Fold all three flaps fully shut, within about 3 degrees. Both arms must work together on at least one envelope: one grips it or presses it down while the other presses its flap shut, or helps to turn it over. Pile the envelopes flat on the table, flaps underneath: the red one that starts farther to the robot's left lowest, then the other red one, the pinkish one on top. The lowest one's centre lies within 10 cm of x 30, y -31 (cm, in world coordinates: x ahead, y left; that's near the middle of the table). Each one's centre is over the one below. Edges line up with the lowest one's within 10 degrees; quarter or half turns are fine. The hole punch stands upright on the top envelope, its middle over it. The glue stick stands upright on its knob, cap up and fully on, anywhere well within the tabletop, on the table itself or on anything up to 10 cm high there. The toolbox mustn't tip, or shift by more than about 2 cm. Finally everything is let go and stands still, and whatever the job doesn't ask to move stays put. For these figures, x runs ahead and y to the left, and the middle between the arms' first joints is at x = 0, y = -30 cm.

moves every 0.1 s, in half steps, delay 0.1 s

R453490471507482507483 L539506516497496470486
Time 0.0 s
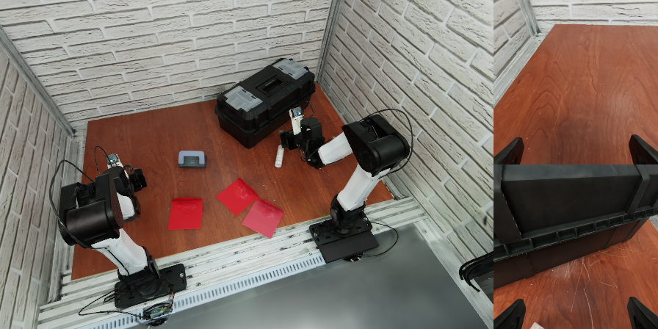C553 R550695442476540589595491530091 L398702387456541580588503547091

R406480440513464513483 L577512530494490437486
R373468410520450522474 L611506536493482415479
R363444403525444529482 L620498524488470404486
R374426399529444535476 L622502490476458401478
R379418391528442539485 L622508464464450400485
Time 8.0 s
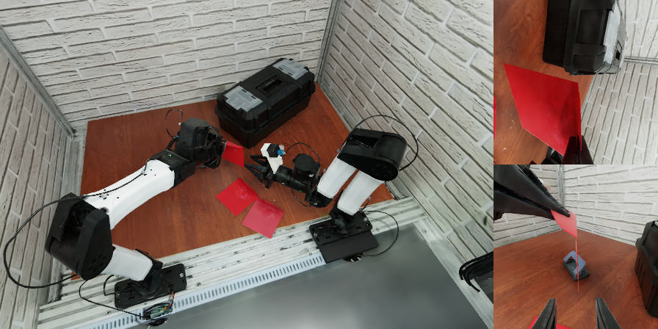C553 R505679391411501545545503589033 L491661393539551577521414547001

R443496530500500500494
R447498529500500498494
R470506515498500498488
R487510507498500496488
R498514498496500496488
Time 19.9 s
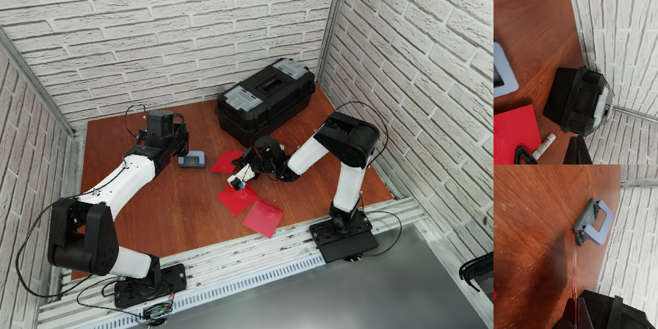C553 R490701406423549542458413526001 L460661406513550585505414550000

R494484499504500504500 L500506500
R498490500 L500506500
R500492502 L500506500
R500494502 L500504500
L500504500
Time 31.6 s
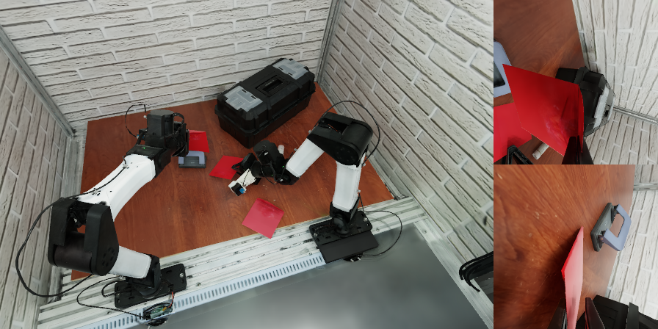C553 R492708404426556538452417529015 L460661406513551585505414551001

R552482479497504492500
R554472479498506500500
R546464483493512513500
R534458485486516523500
R523464488470524537506
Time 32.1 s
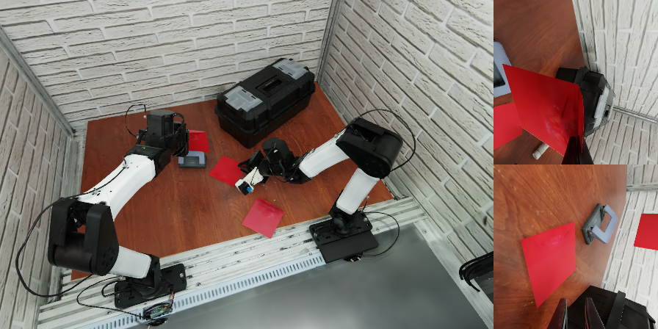C553 R498699400425553539456415530015 L460661406513551585505414551001

R517468490459530546506
R511474491446534557508
R505470490439538566505
R503460492434536574506
R503454490434536578500
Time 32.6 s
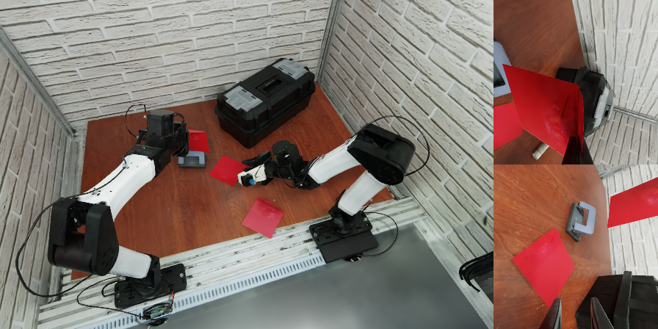C553 R501694397419542541487419558026 L460661406513551585505414551001

R505450488432532579505 L544500486500512500500
R508448485429528581500 L587500475500524500500
R513448487427526581500 L621502460500534500500
R518446486425522581500 L624502452500536500500
R522442486425518581500 L616502448500536500500
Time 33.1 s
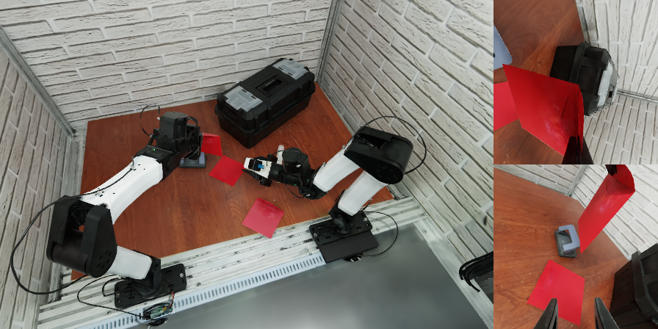C553 R502687393412522542529454584031 L474661402525551582512414550001

R526438485425516583500 L612502443500534500500
R521454492447512561500 L573502459500524500500
R514468499468510541500 L533502477500512500500
R511478507484510522500 L501502494
R512488505493508513500 L494502499
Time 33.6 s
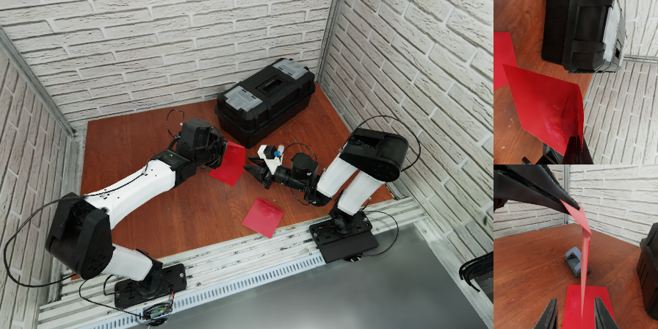C553 R504680390410505542542498591031 L492661393539551577521414547001

R512494505495508508500 L494502499
R512496505499506506500 L494502499
R508500505 L494502499
R506502503 L494502497
R504502502 L496502498
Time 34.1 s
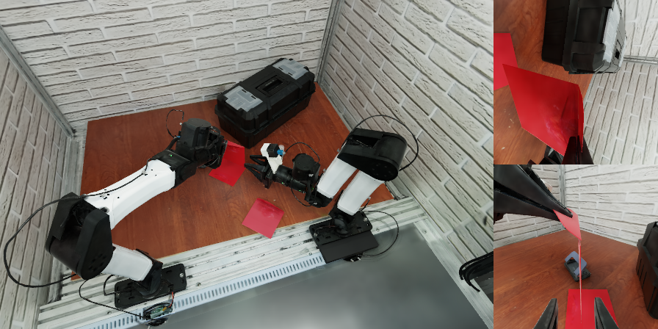C553 R504679391410501544545503590031 L491661393539551577520414547001

L498502496
L498502496
L498502496
hold
hold
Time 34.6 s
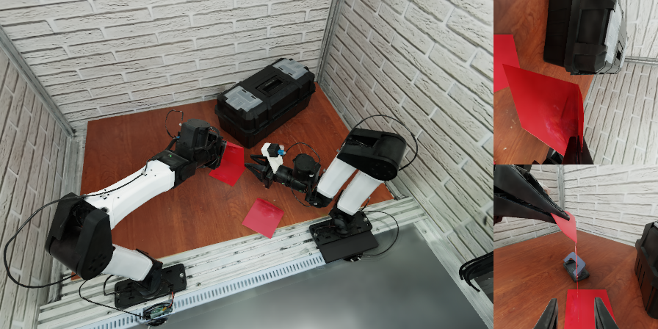C553 R505678391411501545545503589031 L491662393539551577521414547001

hold
hold
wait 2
R477500512
R451500523
R438492532500500500495
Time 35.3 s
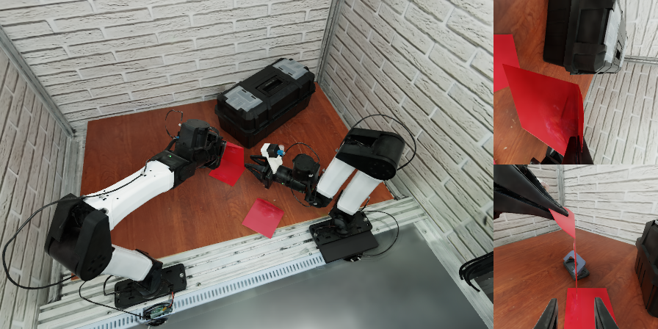C553 R504680392411502545545503589031 L491661393539551577521414547001

R436484532502500502495
R460488518502500502488
R477498508500500498488
R490502501498500498488
R492498501500500500491
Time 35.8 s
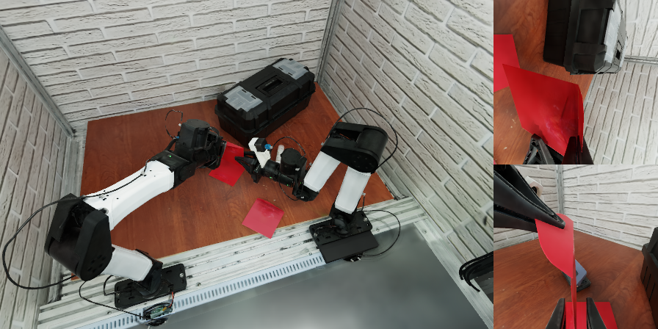C553 R496679396411502545545503589015 L491661393539551577521414547001

R492496501500500500493
R492496501500500500495
R492496501
R496496502
R498496502
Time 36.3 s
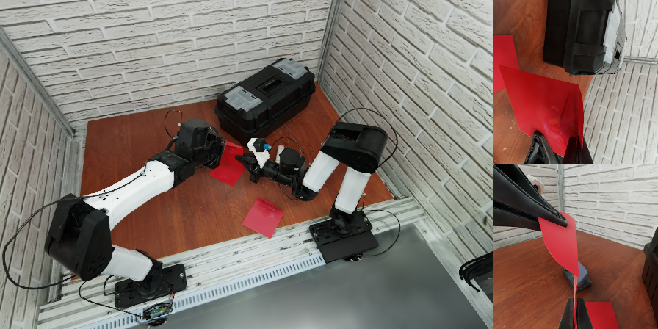C553 R495679396411502545545503589001 L490661393539551577521414547001

L504500498
R505498513500510500500 L504500498498500502526
R512498523500516500500 L504500498498500502526
R512498517500514500500 L499514492494500503516
R507496507502506502500 L495524485487500507500
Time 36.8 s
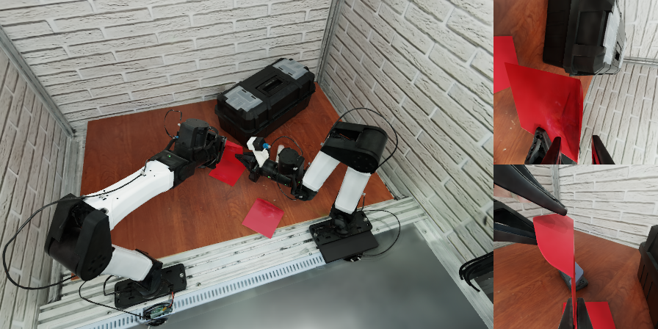C553 R495679398413503549549503587001 L490661393538551577521414547026

R501496494502496502500 L492536479481500510500
R494494483502488502500 L489544473479502512500
R489494473502480502500 L489540475479500512500
R484494462502474502500 L489536475481500510500
R482494456502470502500 L492528481485500509500
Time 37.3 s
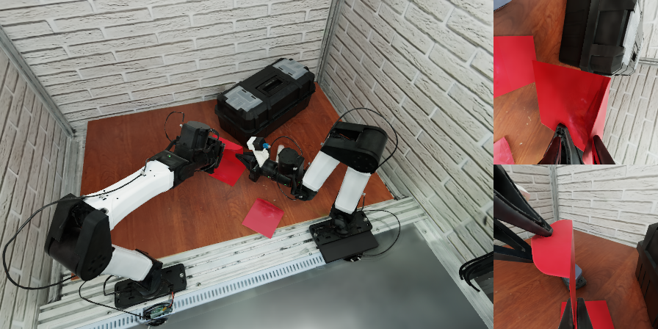C553 R495679397412503548548503588001 L489667390536559572525420554026

R483494454502468502500 L495518485489500507500
R486494462502474502500 L497512490494500503500
R491494473502482502500 L499508494
R496494481502488502500 L500504496
R497494486502490502500 L500504496
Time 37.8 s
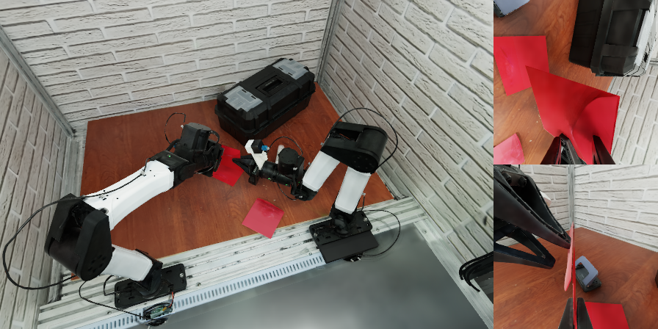C553 R493679393407503538538503592001 L488669389534563569527422557026

R497494488502492502500 L500504496
R499494488502492502500 L500504496
R499494490502494502500
R501494494
R502494496
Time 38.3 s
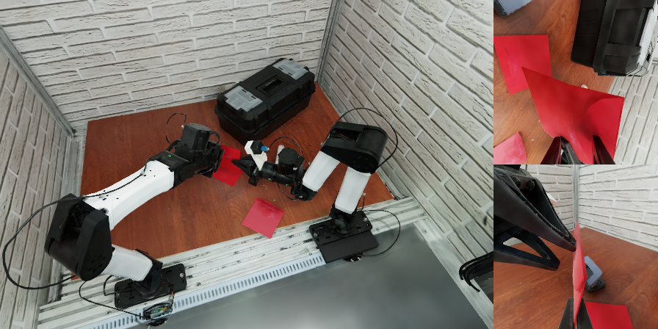C553 R492679391406503535535503594001 L488670388534564569527423558026

R502494498
R504496500
R504496500
R502496500
hold
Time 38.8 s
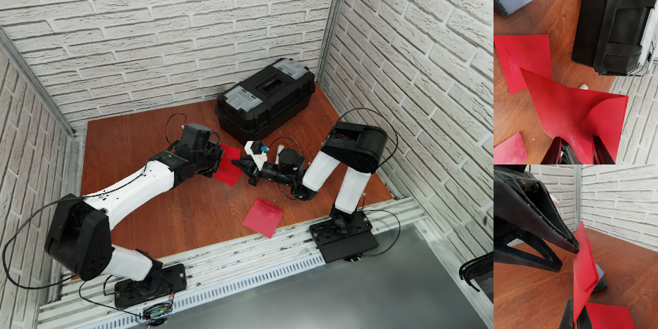C553 R492679391406503534534503594001 L488670388534564568527423558026

hold
hold
hold
hold
hold
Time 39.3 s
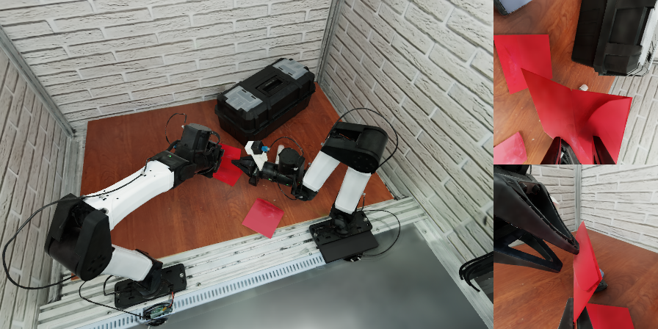C553 R492679391406502534534503594002 L488670388534564568527424558026

L490492477
L481486452
R495516512524502482500 L470474424
R489532525546504463500 L463472412
R484546535566502446500 L457472405494498503500
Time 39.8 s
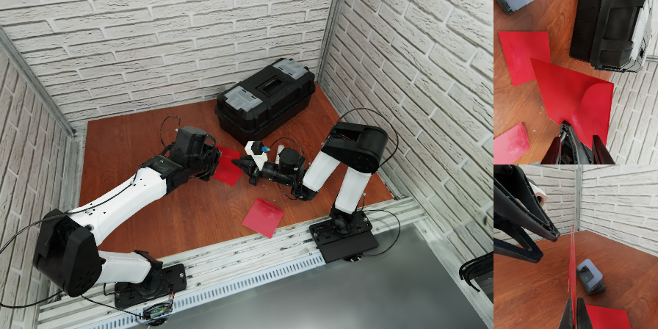C553 R492678391406502534534496594002 L486664381536562570526421556026

R482556540573502437500 L456474403491498507500
R484564541578498430500 L465498430489498509500
R488572539578496426500 L478514460489498509500
R490576539576492423500 L487522487489498507500
R494580538576490421500 L494520495491498505500
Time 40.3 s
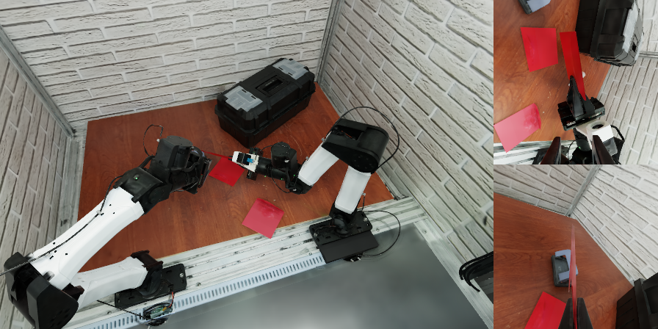C553 R489682397408515537523444580001 L481657368536562570526421556026

R498582536575486419500 L496512500
R500582534573484419500 L498508502
R505582533566482422500 L498506502
R505584529560482428500
R508588523547484438500
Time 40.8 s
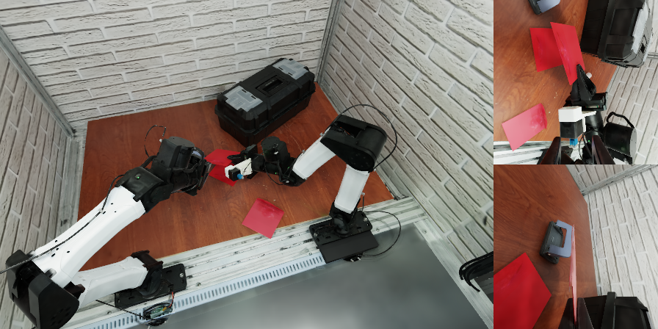C553 R488690403414532540487411544002 L480659367535565568528424559026

R508588519536488447500
R509586515522492462500
R505580513513496475500
R503556510505500486500
R501530510503502494500
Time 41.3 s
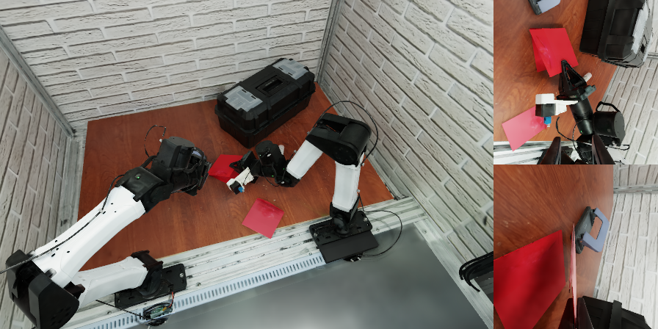C553 R489704404420545540462411525002 L480659367534565568528424559026

R503512508501502494510
R505516507497502490510
R516526502492504481511
R522532496487504474505
R531528491483504470500
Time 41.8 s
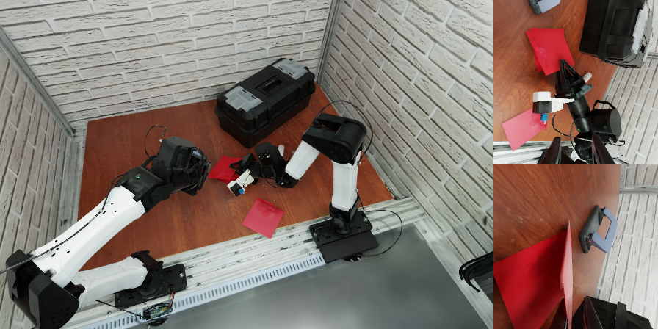C553 R490706404422548540458412524013 L480659367534565568528424559026

R540526486483504468500
R546512483485504474500
R552502479488504481500
R554484483489506493500
R556476484490510501500
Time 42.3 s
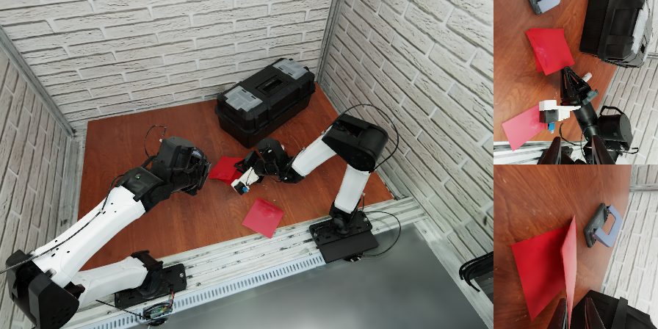C553 R495702402426554540453416527015 L480659367534565568528424559026

R553472497482520514500 L535520508485502505500
R547470509473528527500 L571542513471504509500
R547482527460542540507 L597562514458504514500
R546486539452550551507 L600582506454502517500
R548484545447554563508 L589588493456498520505
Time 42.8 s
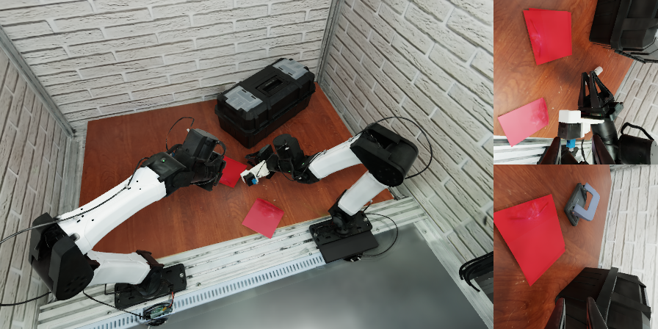C553 R505693405425546548472413540020 L493666371533576557534435568026

R549476551446558573500 L584586487458498522505
R553468552447558581506 L580592480459496524500
R555464550447556585500 L575602474459496526500
R562466547449554589505 L568608463461496530500
R564464543450552593500 L561612456462496532500
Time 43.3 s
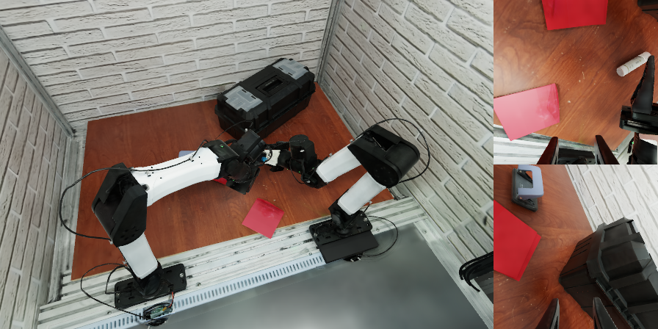C553 R517689414429530563526428564029 L514684371522591535542459581031

R569464537452548598500 L532578463473494523500
R573458536456544600500 L501544472484494516500
R577452530459542602500 L480514480491494511500
R580450526463538605500 L479504488493496507500
R554464518472526578500 L481502488495498508500
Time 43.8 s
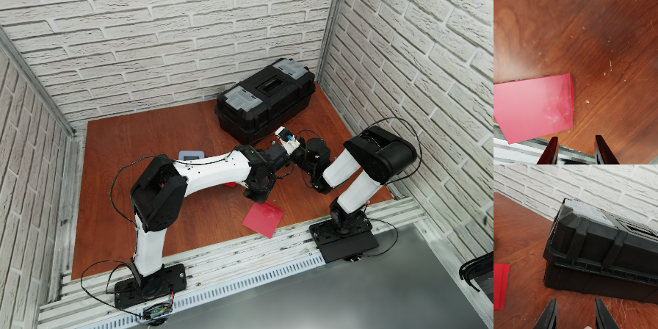C553 R532682421439510578574474562032 L522695367513596525545472585031

R531478511483516550500 L483502490495498508500
R509492507489508527500 L485502490495498506500
R506504505490506515500 L491500493
R506512505491504507500 L494500497
R506516505490504503500
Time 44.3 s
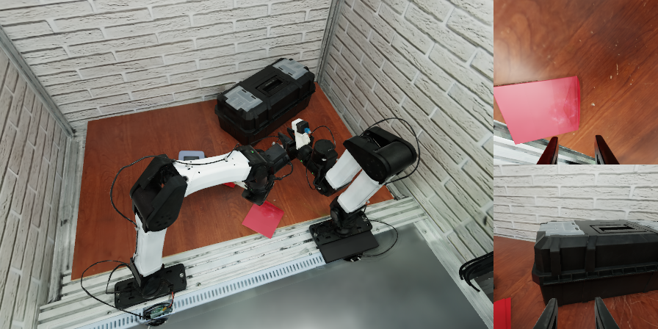C553 R537677422444499583583499556032 L520696366511597523545475586031

R504516502492502501500
R502514502494502499500
R502512502
R502510502
R500506500
